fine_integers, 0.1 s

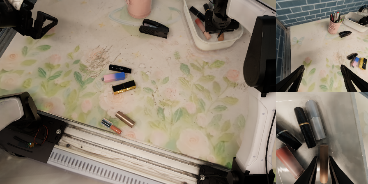R 517 -178 22, 44 -15 -88, 21 -94 27, 30. L 268 336 187, 73 -27 -63, -34 -94 1, 92. Camera -94 -62 694, 39 12 -91, 30 -96 0
51728,-17786,2165,28276,3932,6300,3035,26810,33612,18697,26607,-4627,12625,9168

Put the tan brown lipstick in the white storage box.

52251,-17112,2269,28504,3953,6703,2934,26789,33587,18684,26601,-4618,12604,9161
